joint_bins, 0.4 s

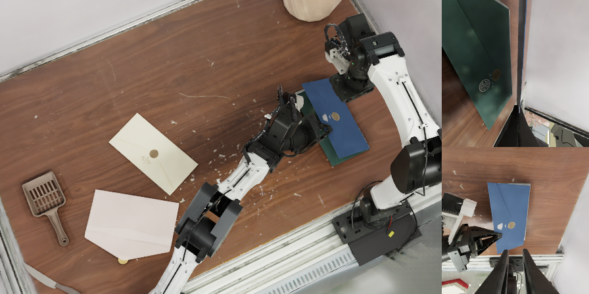R joints -8 90 85 -80 2 -9, 277 -347 168, 1 0 -100, 1 -100 1, 23. L joints -61 139 99 10 29 -75, 240 -294 68, -6 -90 -43, -1 -43 90, 2. Camera -50 149 1398, 26 -13 -96, -43 -90 0

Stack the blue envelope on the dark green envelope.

128 128 128 129 128 126 67 128 127 127 129 128 129 46
